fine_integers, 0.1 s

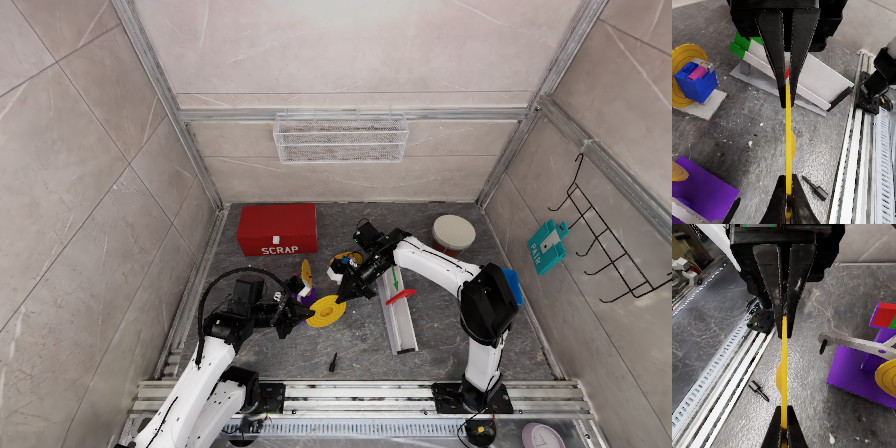R 212 53 183, -48 72 -50, 88 41 -25, 3. L 173 135 182, 25 -83 -49, -88 -41 25, 3. Camera -116 60 901, 64 0 -77, 0 -100 0
21162,5330,18319,-12612,-17050,-4128,285,17327,13465,18168,19632,-10614,9224,296

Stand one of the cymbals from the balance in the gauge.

21165,5311,18346,-12621,-17066,-4122,0,17333,13452,18194,19617,-10616,9234,0
